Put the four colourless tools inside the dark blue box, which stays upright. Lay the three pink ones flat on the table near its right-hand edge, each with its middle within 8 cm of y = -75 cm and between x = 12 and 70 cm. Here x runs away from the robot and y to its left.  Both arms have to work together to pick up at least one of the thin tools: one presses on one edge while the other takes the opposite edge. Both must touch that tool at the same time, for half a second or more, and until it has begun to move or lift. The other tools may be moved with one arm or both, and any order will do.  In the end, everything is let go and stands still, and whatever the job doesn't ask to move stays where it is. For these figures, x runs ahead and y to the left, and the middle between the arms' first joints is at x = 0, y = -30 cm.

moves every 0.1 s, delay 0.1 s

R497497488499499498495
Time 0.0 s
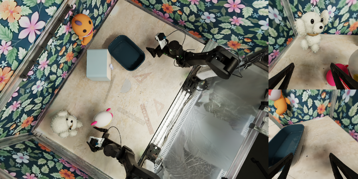C584 R524747350425539554564519575092 L431746207412529538541503591092

R494494476498499497495
R491490465497498495492
R491489462497499495492
R493494463496501492492
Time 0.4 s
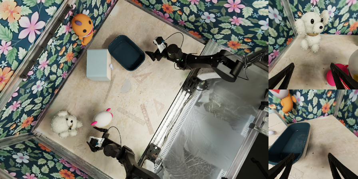C584 R521744339423542548559518579082 L431746207412529538541503591092

R494496464495502491492
R495499465494503489492
R496500466494503488492
R496503466495503488492
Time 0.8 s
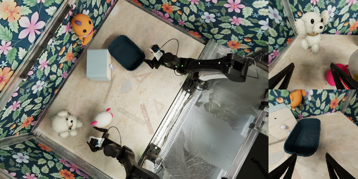C584 R516743325425551543557517580071 L431746207412529538541503591092

R497505465496503489492
R497507465497504490492
R496509466497504490493
R495509466498505491500
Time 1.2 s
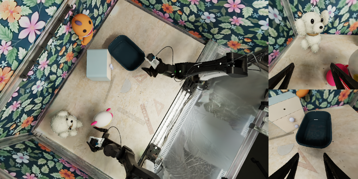C584 R513744310430560538556514582059 L431746207412529538541503591092

R494507467498505492500
R494506466498504492500
R494505466498504492500
R494505466498504492500
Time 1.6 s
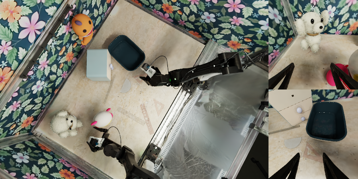C584 R510747297434567535556511582058 L431746207412529538541503591092

R494506465499503492500
R494507465499503491500
R495508465499503491500
R495507465499502491500
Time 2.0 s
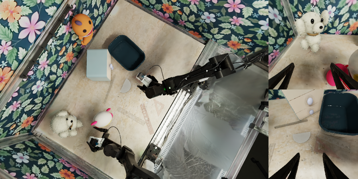C584 R506749283440573532555509583058 L431746207412529538541503591092

R495507465499502491500
R495508465500502491500
R495508464500501490500
R497509463500501490500
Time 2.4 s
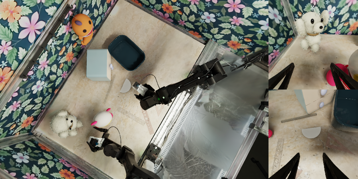C584 R502751269445578529554507584058 L431746207412529538541503591092

R498509463499501489500
R498510462499500489500
R498512462499500488500
R499512463499499488500
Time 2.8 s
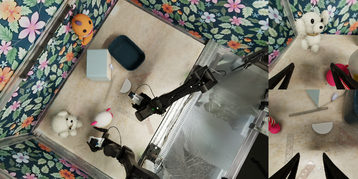C584 R497752255450583526553506585058 L431746207412529538541503591092

R500513463499499488500
R504510477501500490500
R505510480501500490500
R505509483501500491500
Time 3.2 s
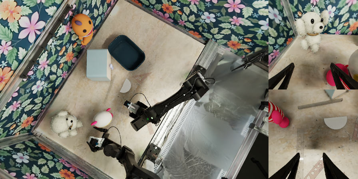C584 R495754245455587523552504585058 L431746207412529538541503591092

R503509480501500491500
R505509485502500492500
R506509488502500493500
R507508492502500493500
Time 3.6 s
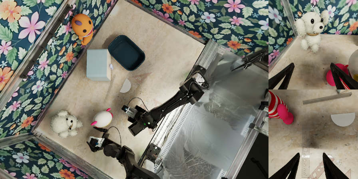C584 R493755238459589521551503586058 L431746207412529538541503591092

R505507492502500494500
R504507492502500494500
R505507492502499494500
R505508493502499494500
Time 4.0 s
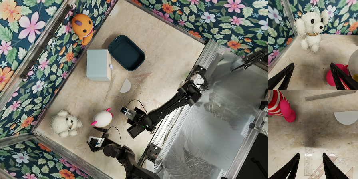C584 R492756235461590520551503586058 L431746207412529538541503591092

R506507493502500495500
R506507495503500495500
R506507497503500496500
R506506500503500496500
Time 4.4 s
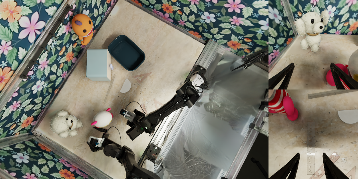C584 R492756233463591519550502586058 L431746207412529538541503591092

R506506502503500496500
R506506502502500497500
R505506501502500497500
R505505501502500497500
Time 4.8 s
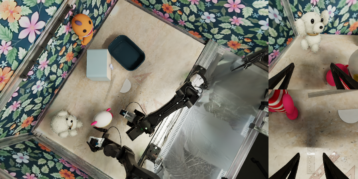C584 R493756233464591520550501586058 L431746207412529538541503591092

R504505501
R502502500
hold
R499498499
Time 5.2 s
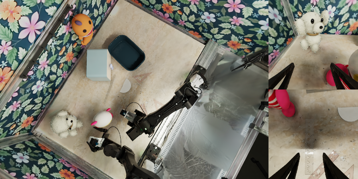C584 R494758233466592522550498586058 L431746207412529538541503591092

hold
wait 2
R499507499
R498516499
R497523498
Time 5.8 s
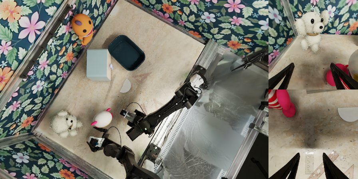C584 R494758233466592521550499586058 L431746207412529538541503591092

R497529498
R498524500
R499516500
R499507500
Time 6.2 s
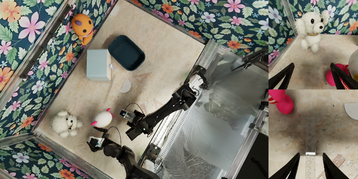C584 R493764232466592521550498586058 L431746207412529538541503591092

R500504501
R500505502
R501510502
R501513502
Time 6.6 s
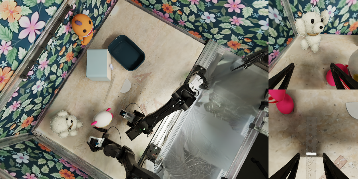C584 R493765232466592521550499586058 L431746207412529538541503591092

R500514502
R499511501
R499511501
R500511501
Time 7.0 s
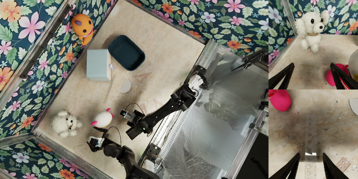C584 R493768232466592521550499586058 L431746207412529538541503591092

R500512501
R500513502
R500512502
R501509502
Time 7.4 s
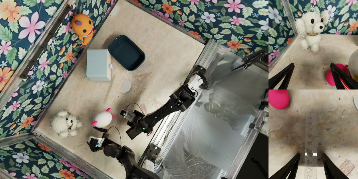C584 R492770232465591520551500586058 L431746207412529538541503591092

R502509503
R502508503
R502509503
R502509503501500499495
R502509503501500499495
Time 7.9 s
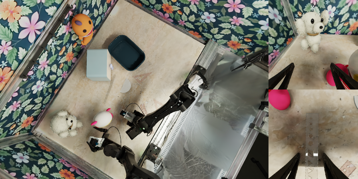C584 R492770232464591520551500586056 L431746207412529538541503591092

R503509503501500499492
R503509503501500499492
R504509502500500498492
R505508502500500497492
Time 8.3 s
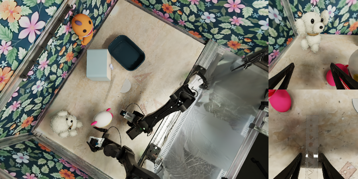C584 R491770232462590522551500586046 L431746207412529538541503591092

R505508502500500497492
R506508501500500496492
R506508501500500496492
R506508501500500496492
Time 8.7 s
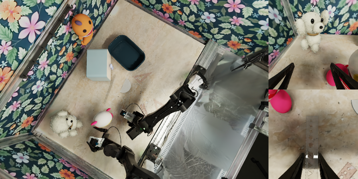C584 R491770232461590522551500586034 L431746207412529538541503591092

R506508501500500496492
R506508501500500496492
R506508501500499496492
R506508501500499496495
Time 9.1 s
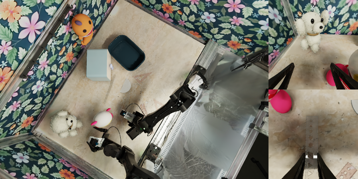C584 R491770232461590522551501586030 L431746207412529538541503591092

R507508501500499496495
R503493500500500496506
R500478500500500496500
R500478500500500496500
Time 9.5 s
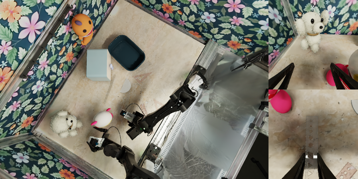C584 R492770232463590522551500586030 L431746207412529538541503591092

R499479499
R497482502
R495483502
R493483501
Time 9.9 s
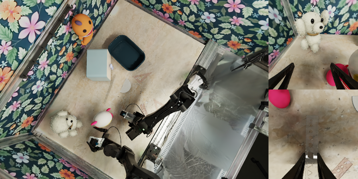C584 R493769231467592521550498587030 L431746207412529538541503591092

R493483501
R493485501499500503500
R494488502
R498481509
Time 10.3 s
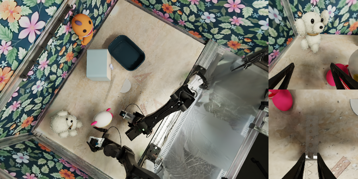C584 R492767232467592521550498586030 L431746207412529538541503591092

R502472515
R505467525500501503500
R505464533499501503500
R503469538499502503500
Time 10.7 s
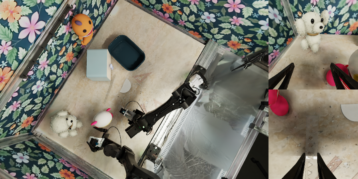C584 R494761238467592522552498586030 L431746207412529538541503591092

R502475540500502503500
R501480539499502503500
R501481537499501503500
R499479537498501504500
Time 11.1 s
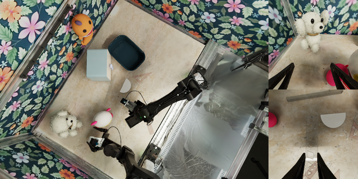C584 R495756253469592525555496583030 L431746207412529538541503591092

R499478536498501504500
R499479535498501504500
R499480534498500504500
R500482535498500504500
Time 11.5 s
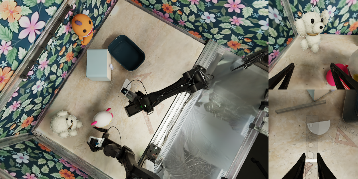C584 R495751266469591527559496581030 L431746207412529538541503591092

R500482535498500504500
R500481535498500504500
R499481535498500504500
R500482535498499504500
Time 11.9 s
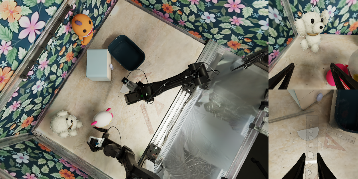C584 R496747280470591528562497579030 L431746207412529538541503591092

R500483535498499504500
R499486535498500504500
R497487535498500504500
R494491535498500504500
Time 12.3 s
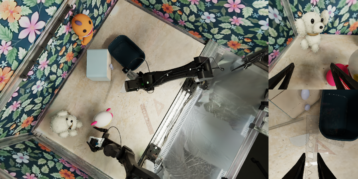C584 R496744294470591528565497576030 L431746207412529538541503591092

R492493535498500504500
R489495535499500504500
R486496534499500505500
R483496534499499505500
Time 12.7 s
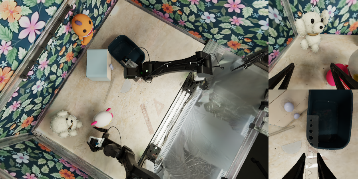C584 R496744308472591529568497573030 L431746207412529538541503591092

R479497534499499505500
R476498535499499505500
R476501534499499504500
R481501521499498504500
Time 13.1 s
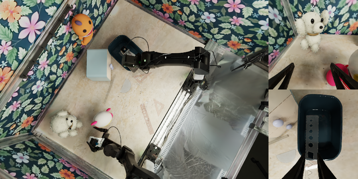C584 R492743321472591530571499571030 L431746207412529538541503591092

R482501518499498504500
R483500516499498504500
R482499518499498504500
R485500516500499504500
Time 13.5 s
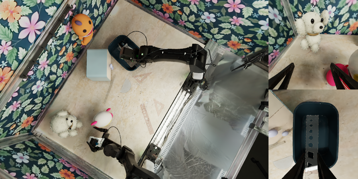C584 R489744328472591530571499570030 L431746207412529538541503591092

R486500512500498504500
R486500508500498504500
R485500508499498504500
R486499509499499504500
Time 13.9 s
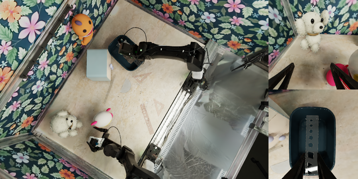C584 R488744332472591530571499570030 L431746207412529538541503591092

R487499508499499504500
R488500507500499504500
R488501506500499504500
R489501504500499504500
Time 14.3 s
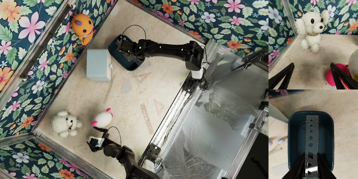C584 R488744335472591530572499570030 L431746207412529538541503591092

R488500503500499504500
R489498501500499504500
R489498500500498504500
R490499500499498504500
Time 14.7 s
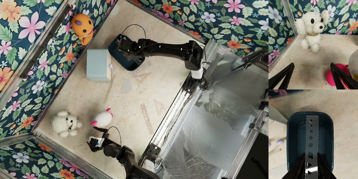C584 R487744335471591531572499570030 L431746207412529538541503591092

R490499500499499504500
R491500500499499503500
R493500500
R496499500
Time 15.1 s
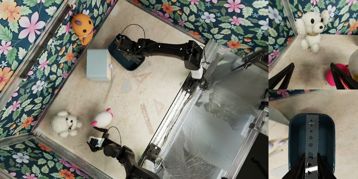C584 R485744335469590530571501570030 L431746207412529538541503591092

R498499500
hold
hold
hold
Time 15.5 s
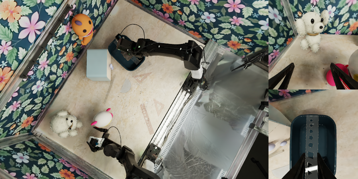C584 R484744335468590529571502571030 L431746207412529538541503591092

hold
R501512502
R500524503
R501536503
R503544501
R503536499
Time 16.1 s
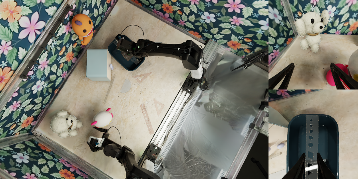C584 R484752336469590529571502570030 L431746207412529538541503591092

R501528499
R500521500
R500521500
R502521499
